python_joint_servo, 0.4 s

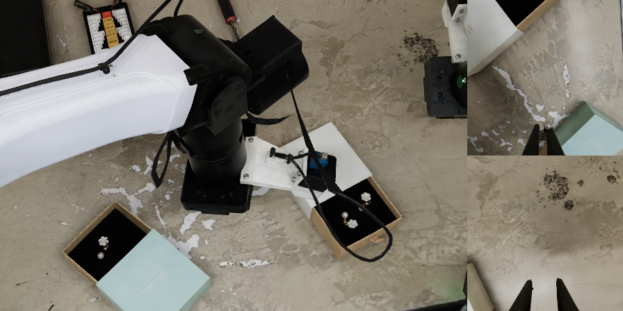R joints -8 66 38 -34 0 0, 267 -338 91, 45 -6 -89, -14 -99 0, 27. L joints -61 115 92 -62 5 46, 184 -52 87, -5 -11 -99, -95 31 1, 11. Camera -120 4 725, 49 -10 -87, -20 -98 0
right.servo_j([-0.135, 1.147, 0.657, -0.592, 0.002, 0.006])
right.gripper.move(0.027)
left.servo_j([-1.067, 2.010, 1.609, -1.083, 0.091, 0.805])
left.gripper.move(0.011)

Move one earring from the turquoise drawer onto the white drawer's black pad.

right.gripper.move(0.028)
left.servo_j([-1.149, 2.097, 1.747, -1.013, 0.111, 0.470])
left.gripper.move(0.009)
